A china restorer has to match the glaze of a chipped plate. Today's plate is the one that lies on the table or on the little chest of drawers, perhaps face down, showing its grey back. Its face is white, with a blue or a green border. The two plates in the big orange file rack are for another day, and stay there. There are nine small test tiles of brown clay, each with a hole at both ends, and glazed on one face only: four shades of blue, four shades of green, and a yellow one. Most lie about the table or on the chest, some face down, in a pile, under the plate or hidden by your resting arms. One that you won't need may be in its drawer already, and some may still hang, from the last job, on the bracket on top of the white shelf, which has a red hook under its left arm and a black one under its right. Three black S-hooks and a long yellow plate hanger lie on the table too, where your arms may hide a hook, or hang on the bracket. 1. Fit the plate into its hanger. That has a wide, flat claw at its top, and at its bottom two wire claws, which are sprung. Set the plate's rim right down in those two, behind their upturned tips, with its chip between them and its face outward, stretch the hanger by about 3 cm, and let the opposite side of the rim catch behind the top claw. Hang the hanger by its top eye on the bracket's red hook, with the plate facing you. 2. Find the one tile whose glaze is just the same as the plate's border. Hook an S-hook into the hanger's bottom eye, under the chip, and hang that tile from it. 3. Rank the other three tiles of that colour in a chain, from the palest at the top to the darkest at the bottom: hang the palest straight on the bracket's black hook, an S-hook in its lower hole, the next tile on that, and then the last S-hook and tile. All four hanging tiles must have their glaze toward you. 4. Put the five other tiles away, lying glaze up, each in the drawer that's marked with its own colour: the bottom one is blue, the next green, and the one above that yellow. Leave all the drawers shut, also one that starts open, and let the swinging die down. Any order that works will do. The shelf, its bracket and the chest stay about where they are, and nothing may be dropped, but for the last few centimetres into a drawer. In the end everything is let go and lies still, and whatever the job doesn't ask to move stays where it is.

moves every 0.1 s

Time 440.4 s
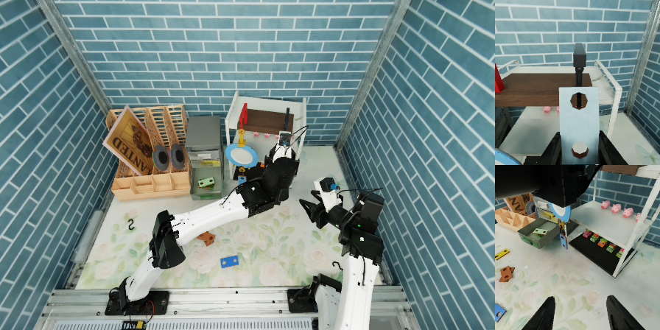C550 R548659345445534576581500558051 L530637381516504599599498484034

L502512513
L503513514
L502512513
L502512512
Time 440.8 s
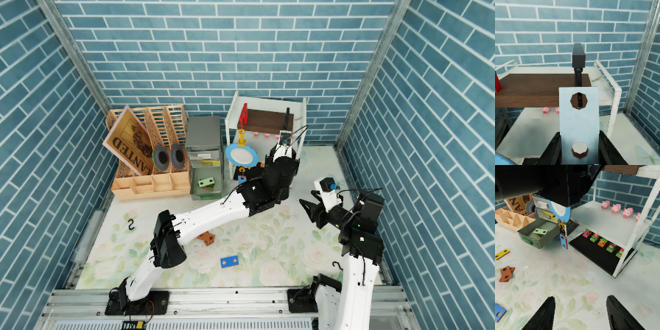C550 R548659345445534576581500558051 L531637382517503599599497483034

L501513510498500503500
L501514509
L501515508
L501516507498500503500
L501516506498500503500
L501516507498500503500
L501516507498500503500
L501516507498500503500
L501516507498500503500
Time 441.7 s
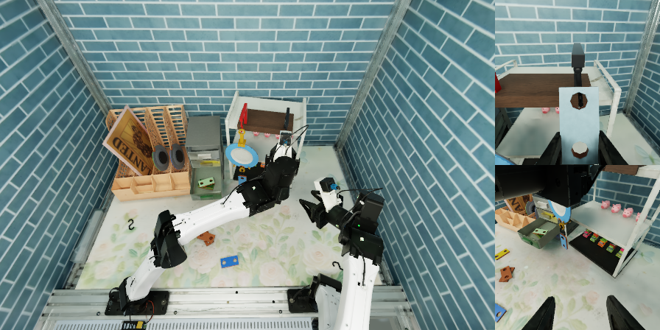C550 R548659345445534576581500558051 L531637382517503599599497483034

L501516506498500503500
L501515506498500503500
L500513506499500503500
L500508505
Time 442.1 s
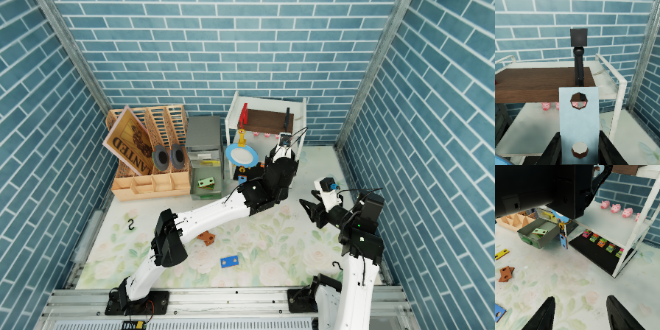C550 R548658345445534577581499558051 L531641384517505598599500483034

hold
L503496495
L503497495
L502497496
L501497497
L501497498
L501497498
L501497498
